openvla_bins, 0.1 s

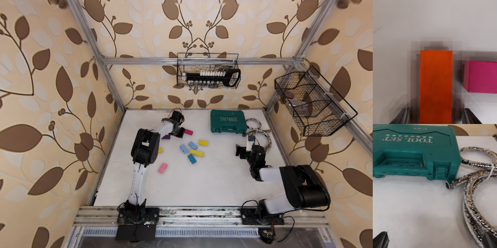R 362 136 942, 5 -42 91, 100 1 -5, 93. L -55 68 1073, 15 28 95, 94 26 -23, 55. Camera 889, -1 -63 -77

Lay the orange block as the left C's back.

128 128 128 128 128 128 255 128 128 127 128 127 129 32
